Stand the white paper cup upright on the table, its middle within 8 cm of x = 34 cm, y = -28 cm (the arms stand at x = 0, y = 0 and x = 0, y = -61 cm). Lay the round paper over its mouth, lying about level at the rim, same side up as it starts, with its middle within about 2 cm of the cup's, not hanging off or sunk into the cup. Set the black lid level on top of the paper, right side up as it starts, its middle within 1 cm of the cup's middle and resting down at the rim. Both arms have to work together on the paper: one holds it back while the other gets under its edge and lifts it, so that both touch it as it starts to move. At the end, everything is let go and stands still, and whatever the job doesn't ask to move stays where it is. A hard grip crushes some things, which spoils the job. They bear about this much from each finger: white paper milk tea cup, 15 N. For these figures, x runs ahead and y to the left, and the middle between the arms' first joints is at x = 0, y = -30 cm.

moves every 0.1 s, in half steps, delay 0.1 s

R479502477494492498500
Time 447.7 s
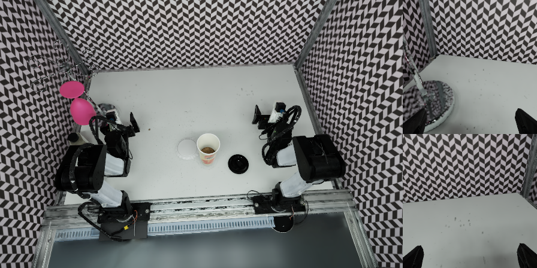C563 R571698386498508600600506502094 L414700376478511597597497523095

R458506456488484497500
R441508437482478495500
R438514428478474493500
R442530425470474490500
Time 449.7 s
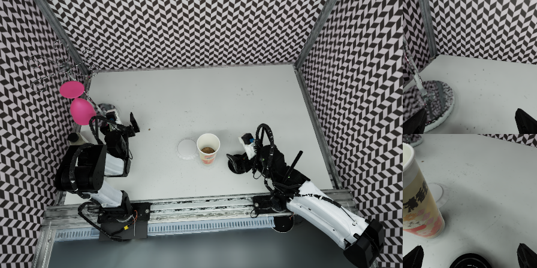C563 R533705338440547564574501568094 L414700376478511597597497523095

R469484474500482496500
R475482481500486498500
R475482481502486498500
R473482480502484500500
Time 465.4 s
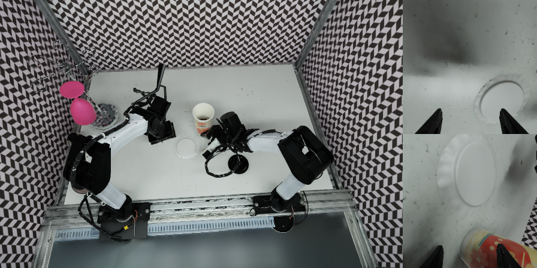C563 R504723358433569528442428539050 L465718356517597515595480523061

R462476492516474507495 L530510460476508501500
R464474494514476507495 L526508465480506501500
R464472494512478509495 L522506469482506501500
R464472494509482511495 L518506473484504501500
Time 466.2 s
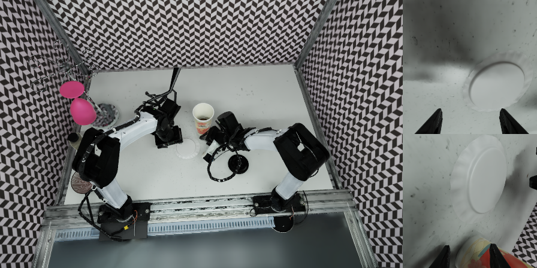C563 R502724358434571525434429526036 L471721351519598503596481519061

R468470494505488512495 L509502480488502501500
R470470494503490512495 L505500484490500503500
R470470494503490512495 L503498486492500504500
R474472497503492512495 L503498486492500504500
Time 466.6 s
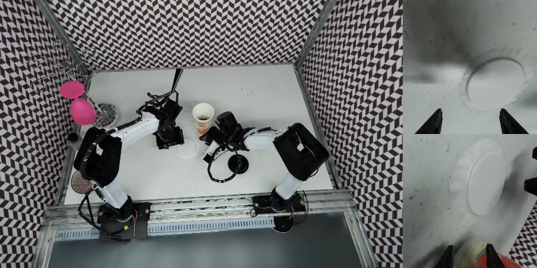C563 R501723357433570524434428523029 L472721350519598502597481518061

R482480497501494510495 L501498486492500504500
R488484501502496508495 L501498488492500504500
R492488504504498504495 L501500490494500502500
R496490504504500502495 L499500490
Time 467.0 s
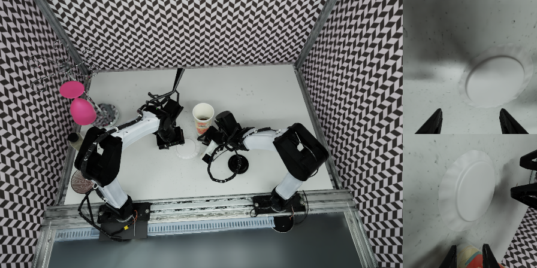C563 R499722357429567522436426521022 L473721349518598500597483519061

R500494502502502500495 L498502494
L500500496
hold
hold
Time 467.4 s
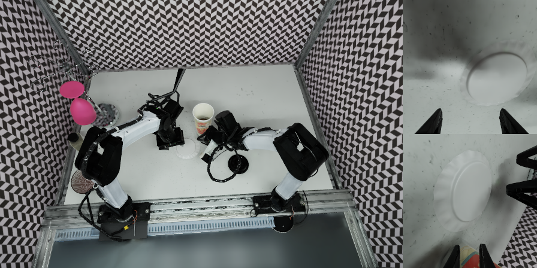C563 R498721357429567522437426521017 L472721348518598498597483519061

hold
hold
hold
hold
R502504500
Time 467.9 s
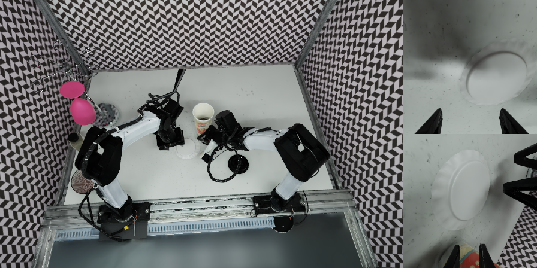C563 R498720357429566523437425520017 L472721348518598498597483519061

R502504500
hold
R502504498
hold
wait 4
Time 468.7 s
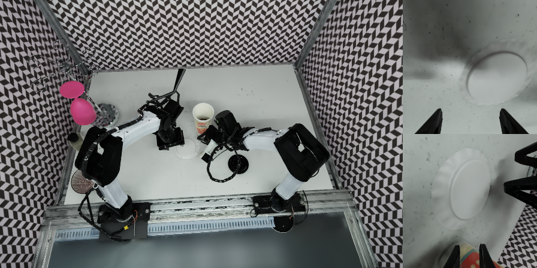C563 R498721357429567523437425521017 L473721348518598498597483519061

R502520498 L508516502
R504534496 L514528503
R506542496 L516536503500502500500
R506550494 L512540501
R504544496498502500500 L508536498
R502532500 L504528498
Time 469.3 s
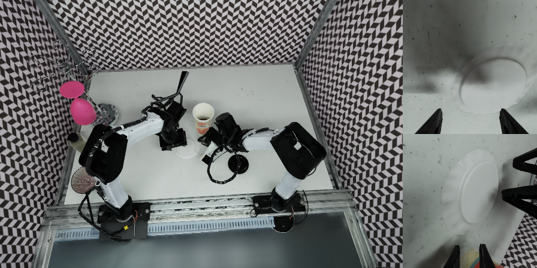C563 R499725357429567523436426521017 L475725349518598499597482518061

R502526500 L502524498
R500524500 L500524498
R502526498 L498522496
R504528496 L498522494
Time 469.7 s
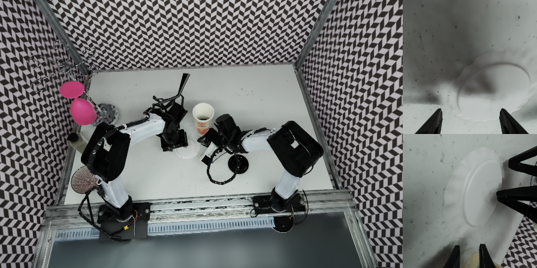C563 R498726357429566524438425521017 L476727349518598499597482518061

R504530494 L498520494
R504530494 L498518494
R502526494 L496520494
R502522494 L496520494
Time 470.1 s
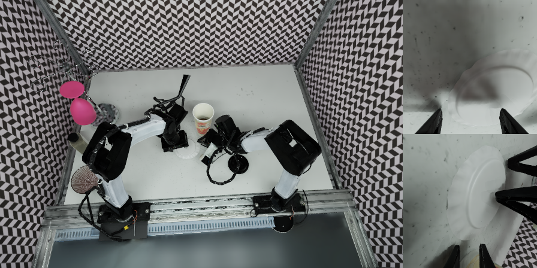C563 R498728357429566524438425521017 L476729349519598499597482518061

R502520494 L496518494
R504520494 L494514494
R504520494 L494512494
R504518494 L494512492
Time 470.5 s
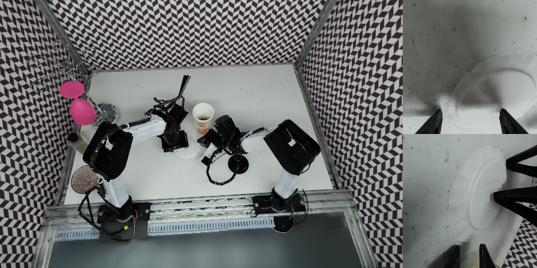C563 R498729357429566524437425522017 L476729350519598499597482518061

R502510496 L494512494
R502508496 L494512494
R504508496 L494510494
R504508496 L494512494
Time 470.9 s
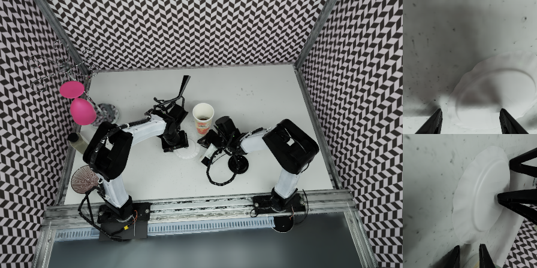C563 R498729357429566524438424521017 L476729350519598499597482518061

R504508496 L494510494
R504508496 L494510494
R504508496 L494510494
R504508496 L494510494
R504508496 L494510494
R504508496 L494512494
R504508496 L494512492
R504508496 L494512494
R498506494 L504508492496502502500
R492504494 L512506493
R488504491 L520502495496502498500
R484502491 L528500496494504496500
R482502491 L530500496494504494500
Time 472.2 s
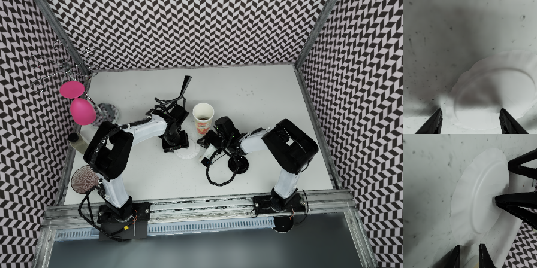C563 R497729357428565525438424521017 L477729349518598499597483517061

R482502493 L528498496494502492500
R484502491496498498500 L526498495496502492500
R486502491 L526498497496502492500
R487504487496496498500 L528498498497504490500
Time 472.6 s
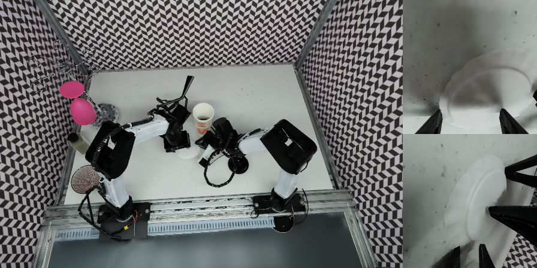C563 R496729356428565525438424521017 L478729349518598498597482517061

R485504485494494500500 L530498498497504490500
R485504485494494500500 L532496498497504488500
R483504485494494500500 L534496498497504488500
R483502483494494500500 L534494498497504488500
R483502483494494500500 L536492498497504486500
R483502483494494500500 L538490500497504486500
R483502483494492500500 L538486500499504486500
R481502483496492500500 L540482500499504484500
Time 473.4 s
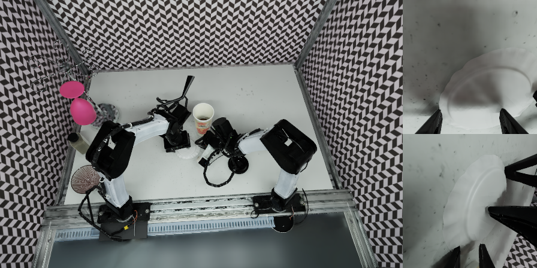C563 R496729356429566525438424521017 L478729349518598498597483517061

R481502483496492500500 L542478502499506484500
R483502481496492500500 L544474504501506482500
R483502481496492502500 L546470509503506480500
R483502481494492502500 L545464511503504480500
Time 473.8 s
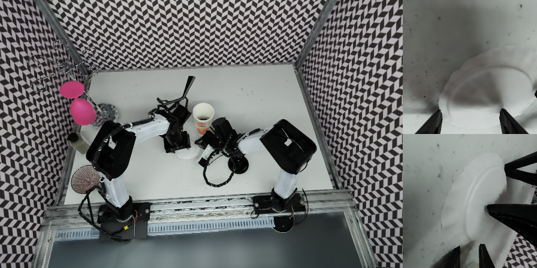C563 R495729356429566525438425521017 L478729348517598496597484517061

R483502481494492502500 L545458511503504480500
R485502481494492500500 L545460513505504480500
R485502481494492502500 L545462517507504480500
R485502481494492502500 L543464518507504480500
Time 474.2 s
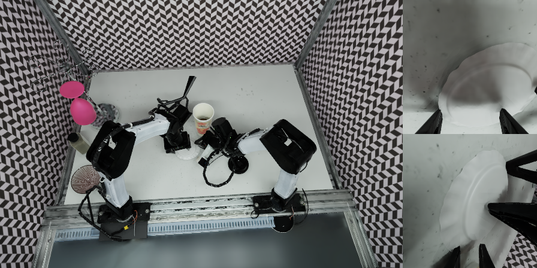C563 R495729356429566525438424521017 L479729347517598495597484518061

R485502481494492502500 L543464518507504480500
R485502481494492502500 L543464518507504480500
R485502481494492502500 L543464520509504480500
R485502481494492502500 L543468520509504480500
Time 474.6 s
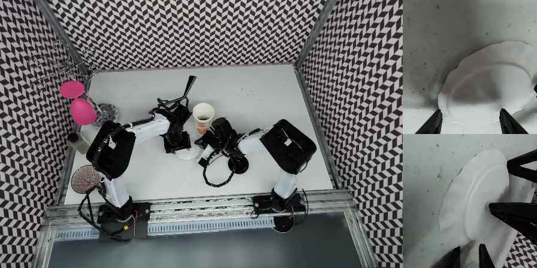C563 R495729356429566525438424521017 L479728347517598494597484518061

R483502481494492502500 L541472520509504480500
R485502481494492502500 L541472520511504481500
R485502481494492502500 L541472520511504481500
R485502481494492502500 L541472522517498481500
R485502481494492502500 L541472522523492483500
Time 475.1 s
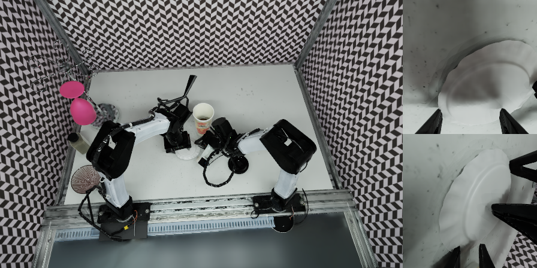C563 R495729356429566525438424521017 L479728347517598493597484518061

R483502481494492502500 L541472522529488484500
R483502481494492502500 L539472526537484484500
R485502481494492502500 L536472532545488486500
R485502481494492502500 L534472540551490489500
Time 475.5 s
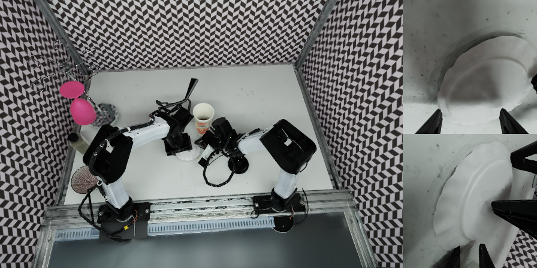C563 R495729356429566525438424521017 L480727344517599501596484523061

R485502481494492502500 L532472546555492489500
R485502481494492502500 L529472550559490489500
R485502481494492502500 L529470552559488489500
R483502481494492502500 L527468552561488491500
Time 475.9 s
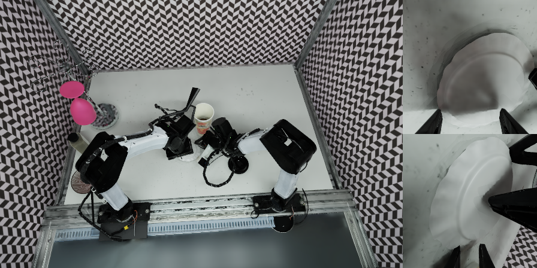C563 R495729356429566525438424521017 L480727343514598517596483521061

R483502481494492502500 L529466550559488489500
R485502481494492502500 L531466548557488487500
R485502481494492502500 L529462550545480476500
R485502481494492502500 L529458550534474468500
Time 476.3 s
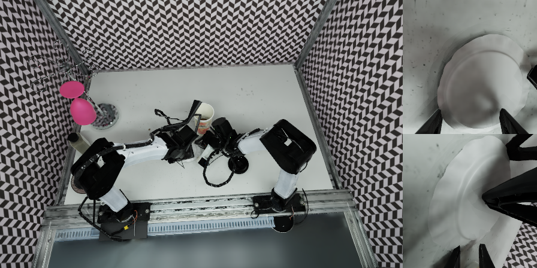C563 R495729356429566525438424521017 L481728342511594532596482521061

R483502481494492502500 L527454554528468460500
R485502481494492502500 L527452554526466457500
R485502481494492502500 L523450555525464455500
R485502481494492502500 L521448557525464455500
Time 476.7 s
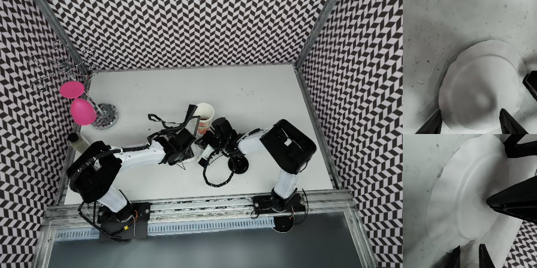C563 R495729356429566525438424521017 L481728343515592536590472533061

R485502481494492502500 L523448555523468455500
R485502481494492502500 L525448553523470453500
R485502481494492500500 L523450547523482453494
R485502481494492500500 L522448541523492451494
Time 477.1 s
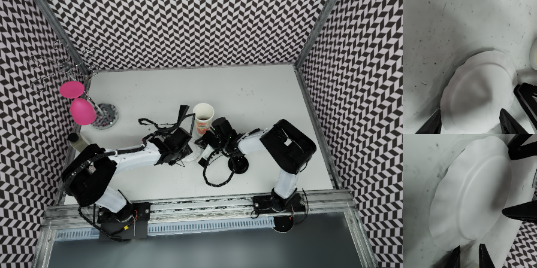C563 R495729356429565525438424521017 L479726345521589540581461544059

R485502481494492502500 L522446537523500449493
R485502481494492502500 L522444537525502449500
R485502481494492502500 L520448535525504451494
R485502481494492502500 L520448535527506453495
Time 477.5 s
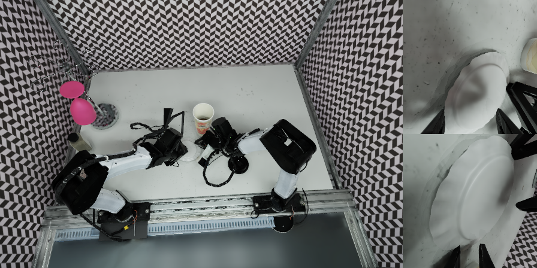C563 R495729356429565525438424521017 L479725344535584541572448545052

R485502481494492502500 L516452535526504459494
R485502481494492500500 L512454535526502467500
R485502481494492500500 L500464530521500475500
R491502485494494500500 L481488517513496489500
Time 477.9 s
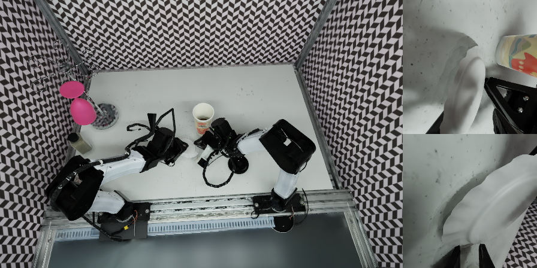C563 R494729355428565524438424520016 L482719347552572546561431538047

R495502488494496500500 L473502511508494496500
R497502490 L477502509508494502500
R496502492 L477502509508494504500
R498502492 L475502509506494504500
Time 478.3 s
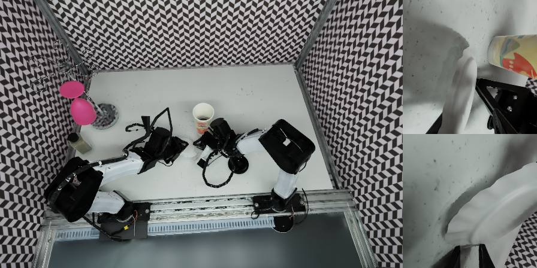C563 R493729354428566522438424520016 L482719348555569547559428537047

R500502494 L475504509506494504500
L478504507504494506500
L486504505504496504500
L492502504
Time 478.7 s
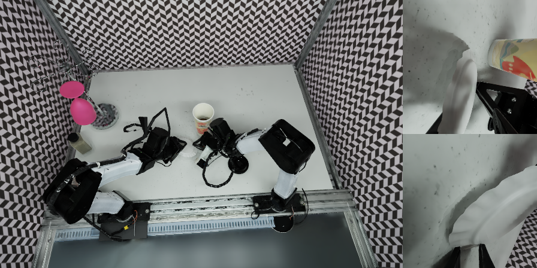C563 R493729354428566521438425521016 L480719348554569548559428536047

L492504504
L494502504
L498500504
hold
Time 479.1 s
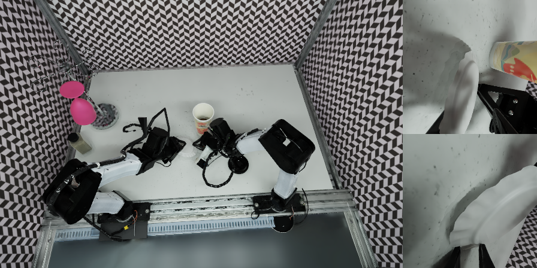C563 R493729354428566521438425521016 L479720348553569549560429537047

hold
hold
hold
L493500490498512496489
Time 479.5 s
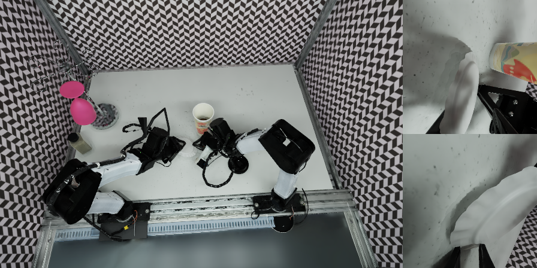C563 R493729354428566521438425521016 L479719348552569550560428537047

L485500479496524492489
L487500477497532488483
L499500474495538486489
L510504472495540486483
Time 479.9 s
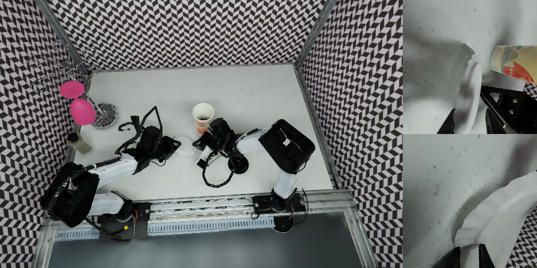C563 R493729354428566521438425521016 L475719349558567547559426532026

L512508473493538486489
L513510475491534487488
L513508477491530489494
L513502483491526489489
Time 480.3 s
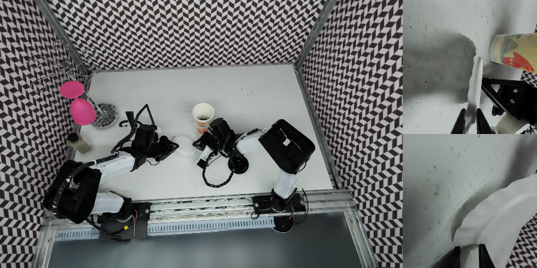C563 R493729354428566521438425521016 L475719348567564538559423525011

L513502489490522491490
L509500486488518493492
L503500482486512497493
R516482503 L491486477486508499493
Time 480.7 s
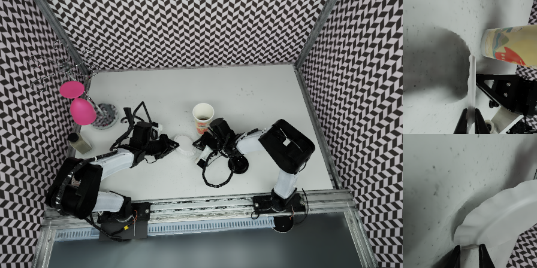C563 R493729354428566521438425521016 L476717349572560535557420519007

R532462506500502500500 L479476473486506501494
R544450504496508502500 L470454468488504499494
R549438511496516506500 L468438468490504497494
R543434518497526510500 L478420469494502492495
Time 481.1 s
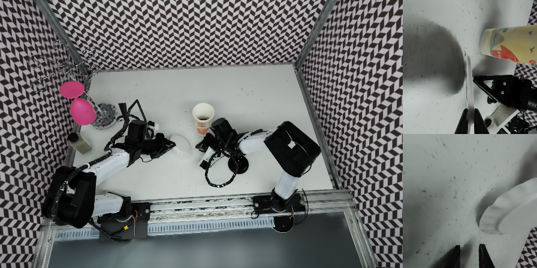C563 R499729350431571516435430529016 L470711347571561535558421521007

R533432522497532516500 L490414467497500488495
R521438523501532516500 L500428468495502486495
R521444527501534516509 L506426472495498484495
R522444531503538516509 L509420478495494482495
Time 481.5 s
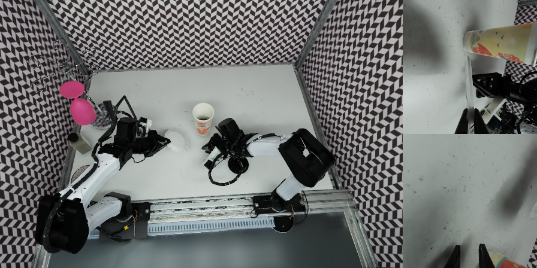C563 R504725347433572516439433543020 L468699345572557540554418519007

R522442533503538516506 L511414481499492480495
R524440533503540518509 L517404487503490476495
R524440535503542518509 L519404491503488476495
R524444533503542516505 L520412495501488478495
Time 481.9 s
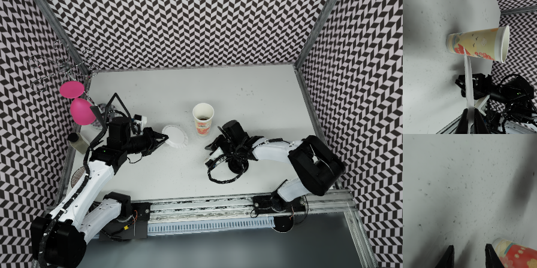C563 R509723344434572520448437557033 L469686343575548547545412517007

R524444533503544516509 L528408508505484474495
R526444532501546516509 L533406518510480470495
R522448531503540516505 L531418520509482474495
R524448529501542516509 L540420538516476469495
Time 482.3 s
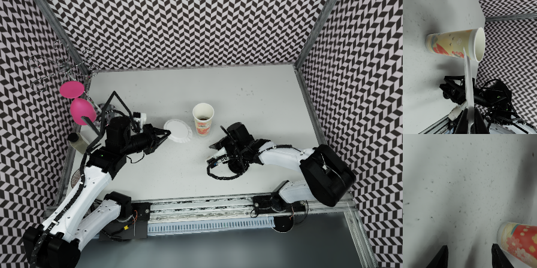C563 R513721343437574525460442571042 L473676343576538553535408517006

R529450526499546518509 L549422553520472465495
R523452527505540516505 L543436546518478471495
R520452529505540516509 L543458556518476471495
R520454529503540516508 L547474563518474469495
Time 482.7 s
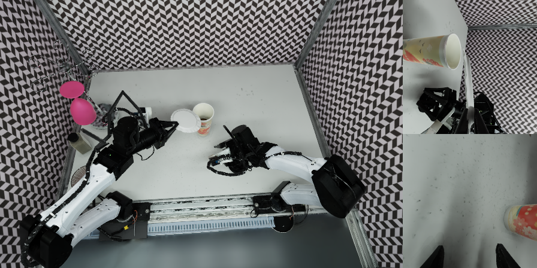C563 R518719341440575528474448581055 L480668350573525563523403512006

R520454529505538516505 L553482557516478471495
R521454527505540516509 L555484559518478469495
R521454525503540516509 L555474563522476465495
R521456525503538516505 L557474559524478465495
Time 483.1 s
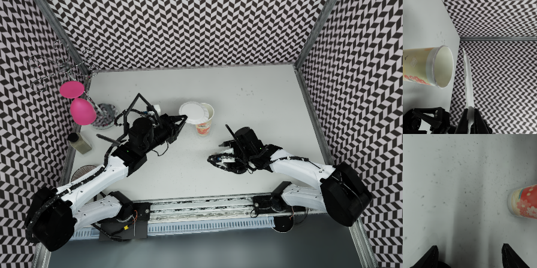C563 R522719339444577532488455588067 L489672359569516571513401509006

R523458519501542518509 L538474540518484473495
R527460516499548518508 L515462519515490479495
R531462514497552520513 L502454506513494483495
R533462514495554520509 L504466500509498486495
